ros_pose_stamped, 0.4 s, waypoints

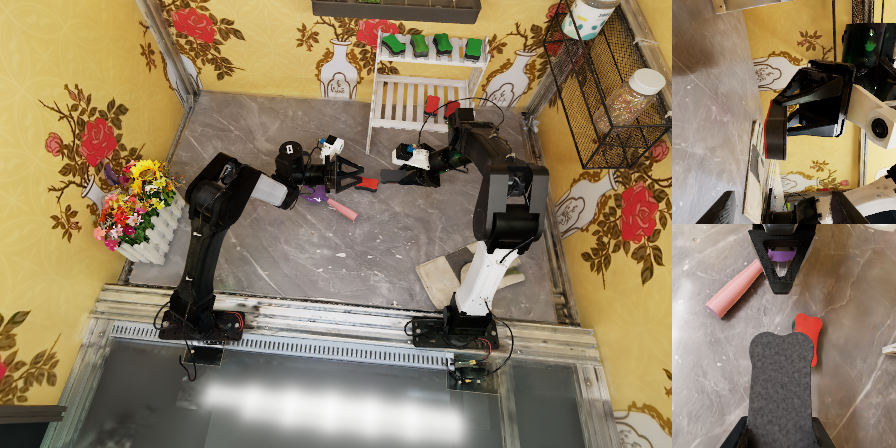R 385 -188 117, 10 71 -70, 99 1 15, 31. L 382 -68 119, 2 -100 -2, -15 -2 99, 56. Camera -171 -36 897, 46 2 -89, 3 -100 -1
right_pose: {position: {x: 0.3847, y: -0.1879, z: 0.1174}, orientation: {x: -0.627, y: -0.676, z: -0.318, w: 0.219}}
right_gripper: {position: 0.0307}
left_pose: {position: {x: 0.3824, y: -0.0685, z: 0.1186}, orientation: {x: 0.712, y: -0.047, z: 0.061, w: 0.698}}
left_gripper: {position: 0.0563}

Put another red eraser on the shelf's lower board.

right_pose: {position: {x: 0.3839, y: -0.1868, z: 0.1217}, orientation: {x: -0.622, y: -0.677, z: -0.327, w: 0.220}}
right_gripper: {position: 0.0274}
left_pose: {position: {x: 0.3810, y: -0.0688, z: 0.1163}, orientation: {x: 0.712, y: -0.047, z: 0.060, w: 0.698}}
left_gripper: {position: 0.0567}
